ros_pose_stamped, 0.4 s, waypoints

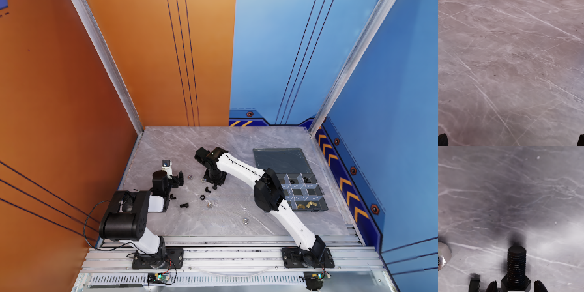R 333 74 41, 9 0 -100, -29 -96 -3, 30. L 377 305 70, 90 1 -44, -1 -100 -5, 95. Camera -123 56 875, 65 0 -76, 0 -100 0
right_pose: {position: {x: 0.3334, y: 0.0742, z: 0.0414}, orientation: {x: -0.988, y: 0.148, z: -0.046, w: 0.008}}
right_gripper: {position: 0.0302}
left_pose: {position: {x: 0.3769, y: 0.3047, z: 0.0697}, orientation: {x: -0.849, y: 0.015, z: -0.528, w: 0.018}}
left_gripper: {position: 0.0952}

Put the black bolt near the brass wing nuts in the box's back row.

right_pose: {position: {x: 0.3347, y: 0.0754, z: 0.0150}, orientation: {x: -0.988, y: 0.148, z: -0.045, w: 0.009}}
right_gripper: {position: 0.0311}
left_pose: {position: {x: 0.3770, y: 0.3050, z: 0.0699}, orientation: {x: -0.849, y: 0.015, z: -0.528, w: 0.018}}
